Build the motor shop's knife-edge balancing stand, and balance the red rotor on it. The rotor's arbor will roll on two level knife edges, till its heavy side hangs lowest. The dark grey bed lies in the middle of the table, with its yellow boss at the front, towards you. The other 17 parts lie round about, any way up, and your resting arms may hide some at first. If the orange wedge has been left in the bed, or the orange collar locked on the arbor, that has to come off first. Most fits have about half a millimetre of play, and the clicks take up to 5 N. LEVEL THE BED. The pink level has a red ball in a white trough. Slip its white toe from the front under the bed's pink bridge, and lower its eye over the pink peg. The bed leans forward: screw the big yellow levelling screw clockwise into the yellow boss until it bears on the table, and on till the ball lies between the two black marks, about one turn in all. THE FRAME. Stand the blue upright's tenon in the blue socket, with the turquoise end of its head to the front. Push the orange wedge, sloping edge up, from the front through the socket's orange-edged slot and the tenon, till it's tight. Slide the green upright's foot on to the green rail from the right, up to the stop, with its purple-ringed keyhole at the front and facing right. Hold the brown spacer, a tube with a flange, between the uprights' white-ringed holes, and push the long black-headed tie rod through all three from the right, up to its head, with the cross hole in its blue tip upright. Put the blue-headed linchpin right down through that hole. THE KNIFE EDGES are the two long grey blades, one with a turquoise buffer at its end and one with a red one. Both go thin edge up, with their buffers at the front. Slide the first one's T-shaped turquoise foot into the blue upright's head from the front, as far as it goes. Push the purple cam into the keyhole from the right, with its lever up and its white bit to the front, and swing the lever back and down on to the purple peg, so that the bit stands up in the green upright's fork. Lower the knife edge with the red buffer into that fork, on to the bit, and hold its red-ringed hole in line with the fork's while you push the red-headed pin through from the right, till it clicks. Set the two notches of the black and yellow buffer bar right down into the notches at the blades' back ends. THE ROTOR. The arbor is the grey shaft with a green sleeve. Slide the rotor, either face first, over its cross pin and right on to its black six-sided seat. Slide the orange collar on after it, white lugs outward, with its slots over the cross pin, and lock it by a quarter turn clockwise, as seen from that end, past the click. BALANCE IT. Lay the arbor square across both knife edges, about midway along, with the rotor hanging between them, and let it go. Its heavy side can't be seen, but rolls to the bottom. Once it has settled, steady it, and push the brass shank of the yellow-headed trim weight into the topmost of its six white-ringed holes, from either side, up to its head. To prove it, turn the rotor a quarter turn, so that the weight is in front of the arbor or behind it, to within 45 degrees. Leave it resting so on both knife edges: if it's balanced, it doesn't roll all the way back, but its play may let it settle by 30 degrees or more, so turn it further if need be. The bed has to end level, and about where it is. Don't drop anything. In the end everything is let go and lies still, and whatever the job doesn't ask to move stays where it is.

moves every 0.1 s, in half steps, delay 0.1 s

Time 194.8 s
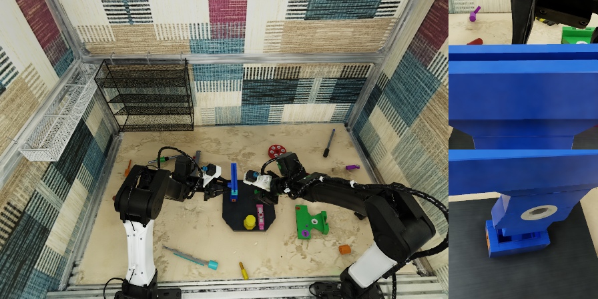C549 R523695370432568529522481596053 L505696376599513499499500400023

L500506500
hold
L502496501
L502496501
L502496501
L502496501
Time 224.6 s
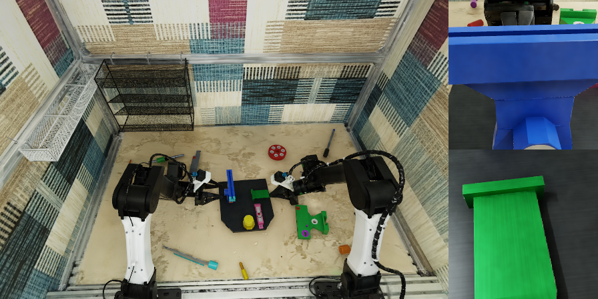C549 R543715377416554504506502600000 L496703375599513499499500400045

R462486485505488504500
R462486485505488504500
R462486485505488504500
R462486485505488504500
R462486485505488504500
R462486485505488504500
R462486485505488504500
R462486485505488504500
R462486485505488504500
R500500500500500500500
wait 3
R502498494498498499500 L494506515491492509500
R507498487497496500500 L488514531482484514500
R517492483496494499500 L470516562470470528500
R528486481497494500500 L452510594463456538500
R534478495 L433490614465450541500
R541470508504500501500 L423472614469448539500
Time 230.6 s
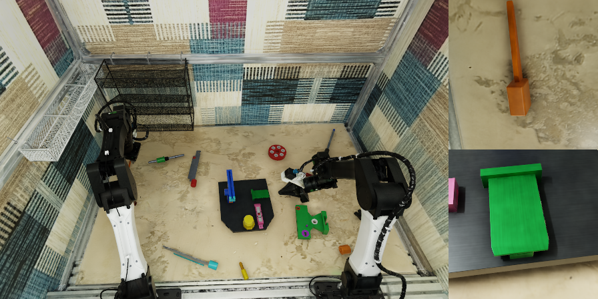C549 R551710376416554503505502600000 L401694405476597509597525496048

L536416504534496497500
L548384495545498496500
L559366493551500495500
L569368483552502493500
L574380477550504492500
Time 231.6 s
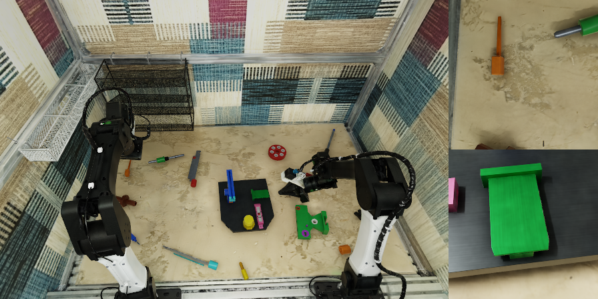C549 R551710376416554503505502600000 L417663388480586546598519508049

L537462507562518486500
L521488515559520486500
L507502517558518488500
L492516511553516491500
L488522503551516495500
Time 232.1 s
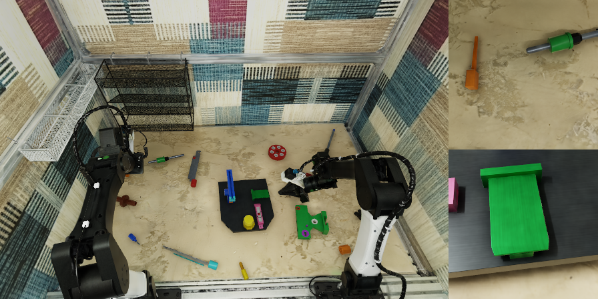C549 R551710376416554503505502600000 L420667382489575566599508508049

L483526507544514500500
L478528514538514502500
L468528534531512505500
L460534545524510508500
L451546561515510506500
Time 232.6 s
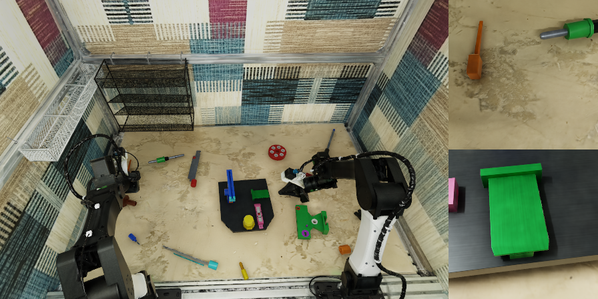C549 R551710376416554503505502600000 L413682378491568573600503510049

L449556567508510506500
L445556573506508505500
L439542584508506506500
L442520594514506508500
L449510591517508507500
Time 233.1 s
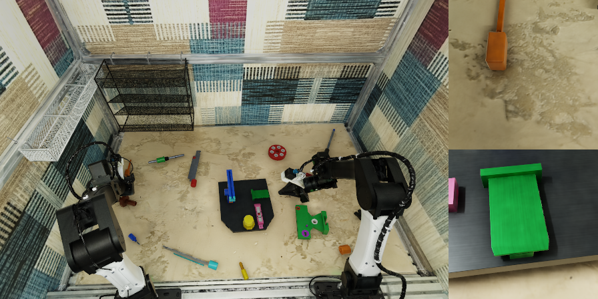C549 R551710376416554503505502600000 L402702385491575566599501512049

L463508582517508507500
L473508572517508507500
L485506565515508506500
L490504562515508506500
L495502558515508506500
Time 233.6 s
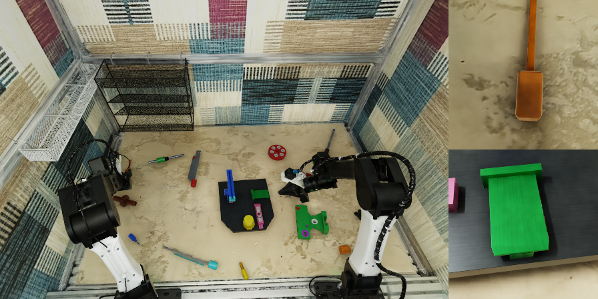C549 R551710376416554503505502600000 L395710395490575565599501513049

L499502556515508506500
L501500550514508505500
L504498550514508505500
L505492548514508505500
L506490544514508505500
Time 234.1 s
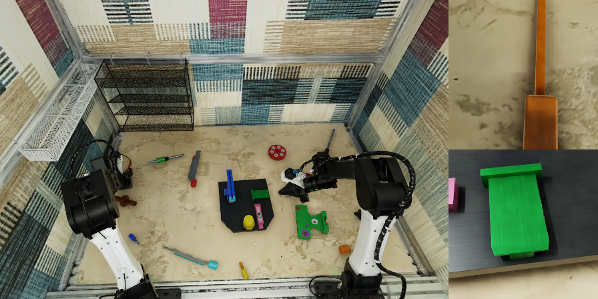C549 R551710376416554503505502600000 L394715400491575565599501512049

L505488538514508505500
L504486535514508505500
L507488532512506504500
L508488530512506504500
L509488529510508503500
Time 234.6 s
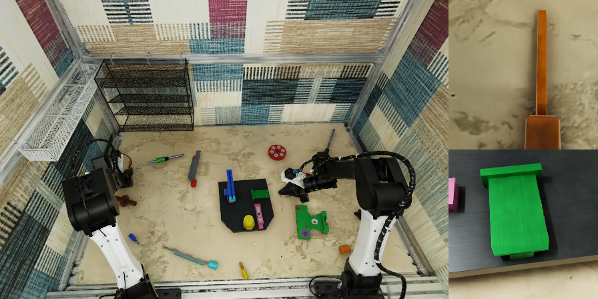C549 R551710376416554503505502600000 L393716402491575566599502512049

L508488526510508503500
L508488526510508503500
L510488524510508503500
L508488523510506503500
L507490517508506503500
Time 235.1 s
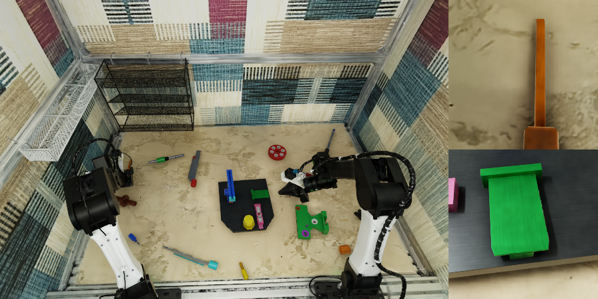C549 R551710376416554503505502600000 L394716403491573567599502512049

L503490512506504502500
L503492507
L500494503
hold
hold
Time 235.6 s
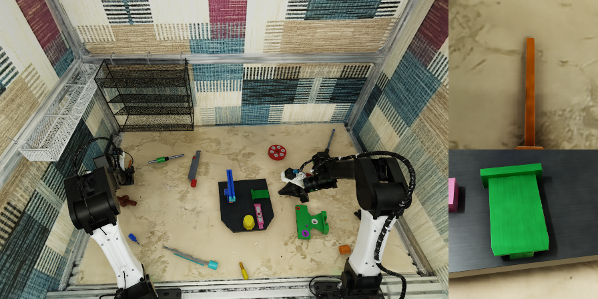C549 R551710376416554503505502600000 L394715405491571570599502510049

hold
L501500498500500500460
L501500498500500500460
L500500500500500500469
L500500497498500499485
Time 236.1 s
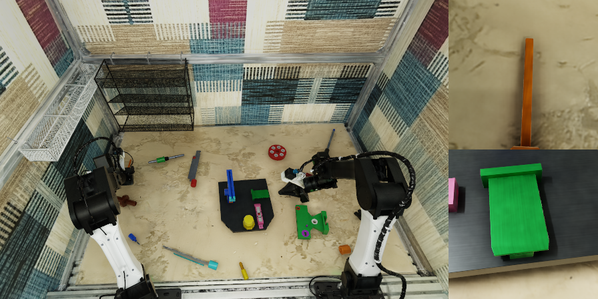C549 R551710376416554503505502600000 L394715405492571570600502509015

L500500497498500499486
L500500497498500499486
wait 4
R495494496492504501500 L502498497
R489488495485506504500 L504496495497500498490
R479474488465510507500 L507494487492498497490
R470462483450514511500 L510490480487496493490
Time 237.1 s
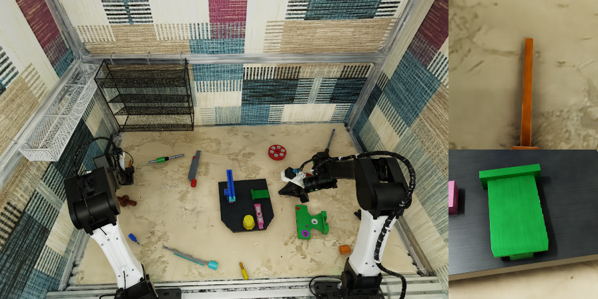C549 R551710376416553502507507600000 L395715405492571570600502509015

R460452484446514513500 L519480474483494493490
R453448483446512513500 L528472468481494492490
R452448488450510511500 L539456474483490493490
R450448494456508510500 L544442480488486496490
R451458497459508510500 L558438488490486497490
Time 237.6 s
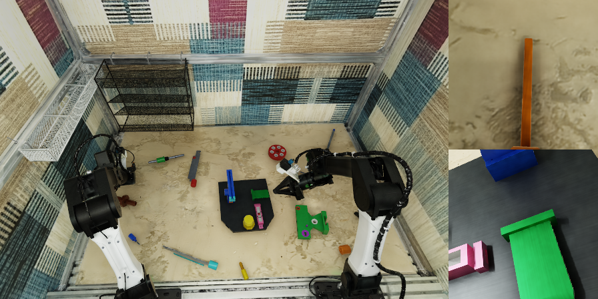C549 R544703374412547494512535593000 L400712402496578563600498509015

R453470493460506508500 L570440491491486499490
R455484490460504508500 L583458491488486499490
R458494490461504506500 L589474486486486499490
R461502489465502504500 L591486477484484501490
R464502489469502502500 L589488473484484501490
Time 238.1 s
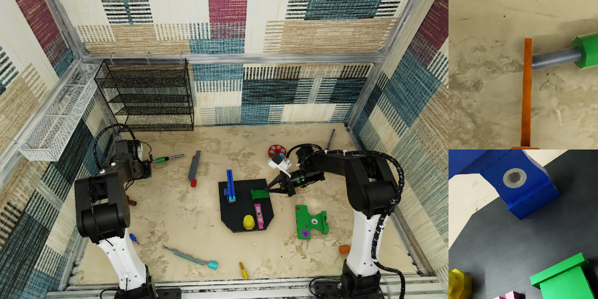C549 R536700372410541486513557581000 L419705401498582556599496510015

R467500494476500502500 L586486466485484504490
R472500495482500502500 L584486459485484504490
R478498499489498502500 L583486454485484507490
R482498497493498503500 L581486450486484509490
R486496499 L575484443488482513490
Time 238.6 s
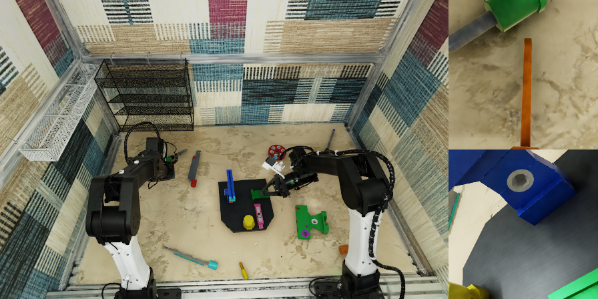C549 R531701370410538480513568572000 L441705396498588547600497509015

R488496499 L572482438489482515490
R490496500 L565478434493482517490
R492498501 L559478429494484518490
R492498501 L553478423495484521490
R492498501 L547478418495484524490
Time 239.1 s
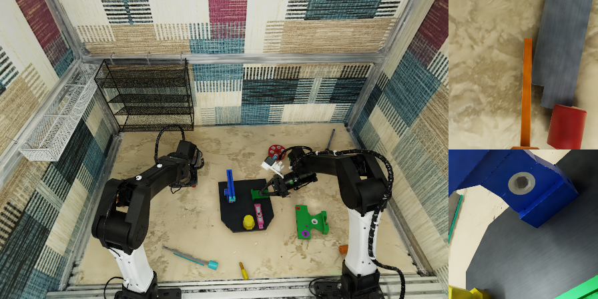C549 R531701370410537479513570570000 L462702386493591542600503509015

R493498500 L542478412498484526490
R496498502 L534474411502484528490
L527468408507486527490
L519464408511486530490
L517458408517488527490
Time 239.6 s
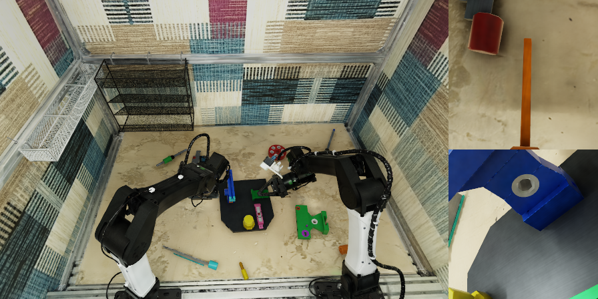C549 R530701370410537479512570571000 L479698370485590541599513507015

L515458410522490528490
L518458420528492520490
L520462428534492515490
L540470445540490496490
L558480458544488480490
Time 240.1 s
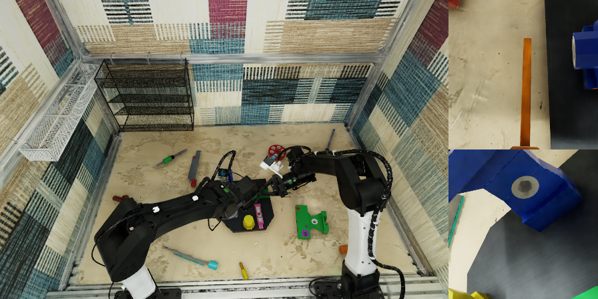C549 R530701370410537479512569571000 L494691353484583553599516504015

L554510470540484475490
L547532480537482472490
L531550485531482478490
L519564487526484484490
L504564488519486494490
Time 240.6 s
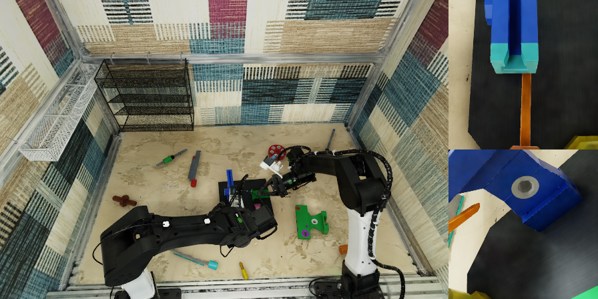C549 R530701370410537479512569571000 L507695344497576565600498506015

L493558490517490500490
L485542497514492505490
L479534502513494509490
L475526507512494511490
L473524510512494511490
